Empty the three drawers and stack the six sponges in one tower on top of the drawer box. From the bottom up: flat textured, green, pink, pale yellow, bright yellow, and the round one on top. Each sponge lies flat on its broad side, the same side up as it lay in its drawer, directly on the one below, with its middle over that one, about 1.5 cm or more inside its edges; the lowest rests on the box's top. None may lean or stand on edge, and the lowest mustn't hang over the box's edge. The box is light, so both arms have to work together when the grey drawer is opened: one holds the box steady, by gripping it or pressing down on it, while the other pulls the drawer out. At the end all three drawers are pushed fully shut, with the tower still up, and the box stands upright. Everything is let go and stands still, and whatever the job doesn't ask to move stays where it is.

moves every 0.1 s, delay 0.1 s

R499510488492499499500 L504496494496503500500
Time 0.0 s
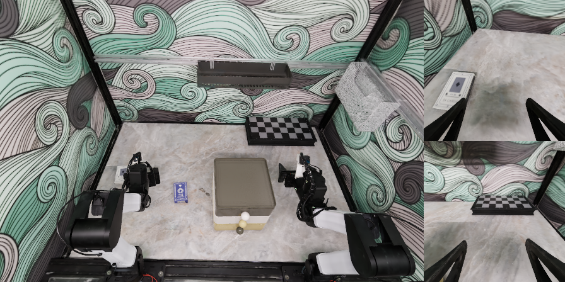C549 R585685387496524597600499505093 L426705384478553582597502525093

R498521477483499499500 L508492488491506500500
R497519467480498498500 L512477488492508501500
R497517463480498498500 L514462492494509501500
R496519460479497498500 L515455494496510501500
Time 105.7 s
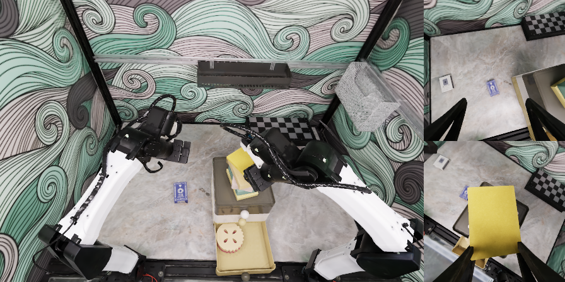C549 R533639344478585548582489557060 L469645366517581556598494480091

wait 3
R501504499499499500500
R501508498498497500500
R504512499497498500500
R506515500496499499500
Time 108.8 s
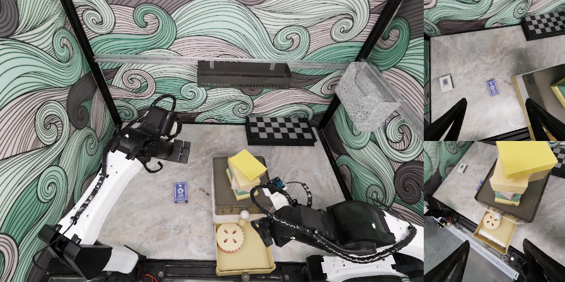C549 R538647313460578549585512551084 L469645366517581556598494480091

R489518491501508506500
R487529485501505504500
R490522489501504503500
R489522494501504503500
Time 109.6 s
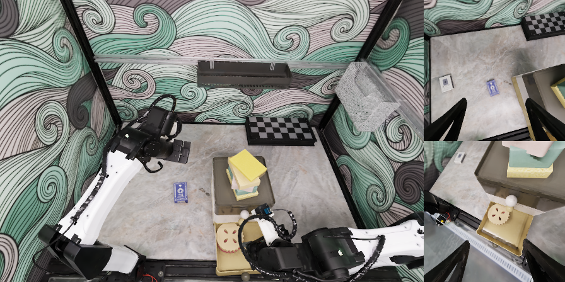C549 R532666303460579547587516547084 L469645366517581556598494480092

R491529503503503497500
R492540503503503494500
R494528503503502496500
R494528504503503497500
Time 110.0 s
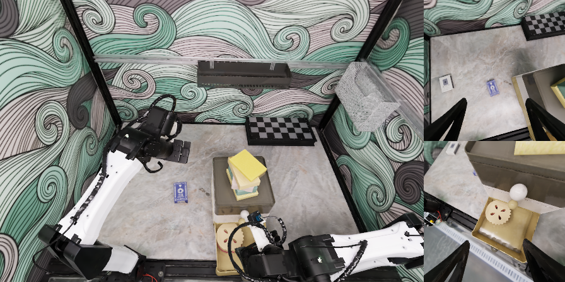C549 R530677303464580547588512547084 L469645366517581556598494480092

R494530504502503497500
R495537504503504495500
R496530504503503495500
R497523504502503496500
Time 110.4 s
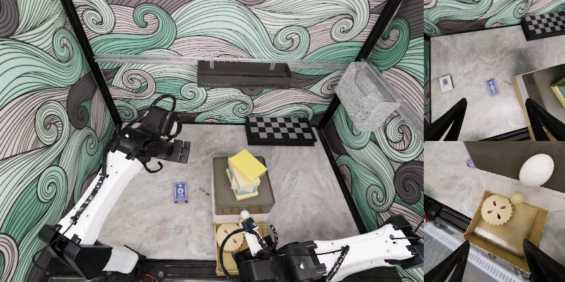C549 R529688303468582548589507546084 L469645366517581556598494480092

R498519505502503497500
R501520505503503496500
R503520505503503495500
R502516505503503495500
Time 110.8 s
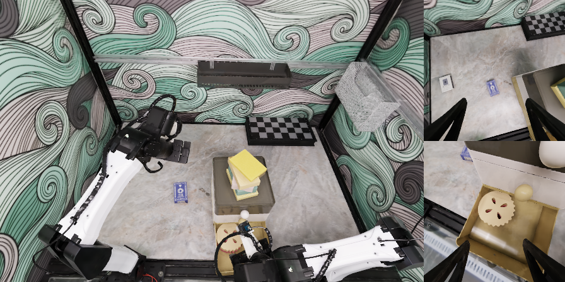C549 R528694303471582549589505545084 L469645366517581556598494480092

R502513505503503496500
R503512505503502496500
R504511505503502496500
R505511505503502495500
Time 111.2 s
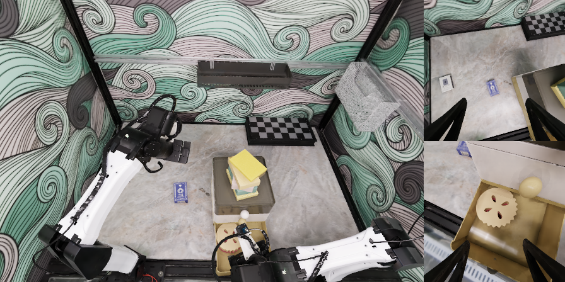C549 R527698303473583549590504544084 L469645366517581556598494480092

R505511506503503495500
R505509506503502496500
R505506506503502496500
R505504505503502497500
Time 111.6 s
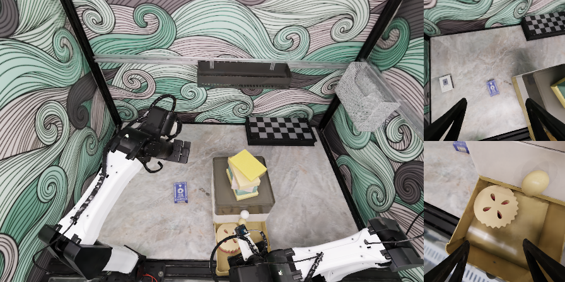C549 R527700303474583549590502543084 L469645366517581556598494480092

R505503505503502497500
R505503505503502496500
R506503505503502496500
R505502505503501496500
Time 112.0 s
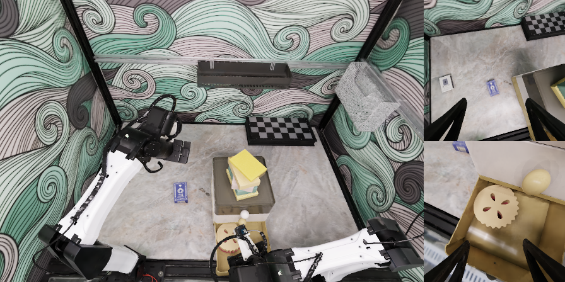C549 R527701303475583549590502543084 L469645366517581556598494480092

R505499505502501498500
R504499504
R502499502
R501499501
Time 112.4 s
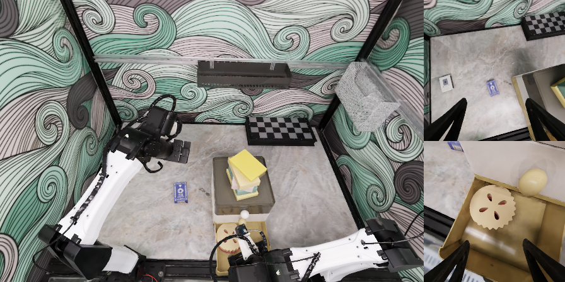C549 R528701304477583551591500542084 L469645366517581556598494480092

hold
hold
hold
R489502506500498501508
R479504512500496502508
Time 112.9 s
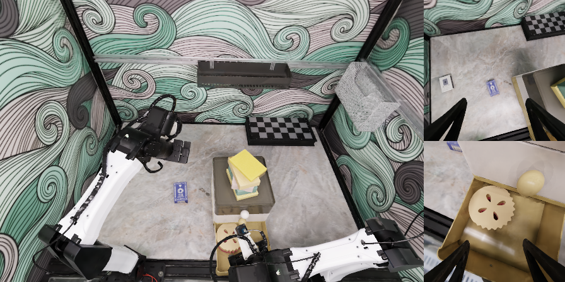C549 R528701304477583551591499542086 L469645366517581556598494480092

R478504511500495503505
R479507509499496503500
R481508508499497503500
R487514506
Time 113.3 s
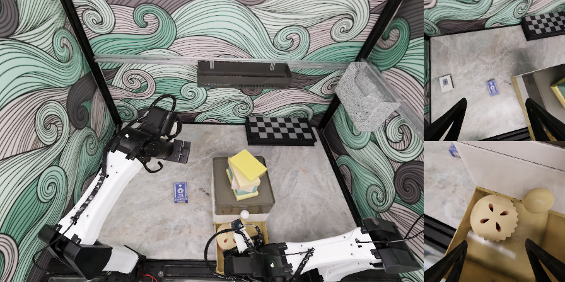C549 R524702309476582553591499542092 L469645366517581556598494480092

R492517502498499501500
R494513498497498501500
R493512497497498501500
R493511498497498501500
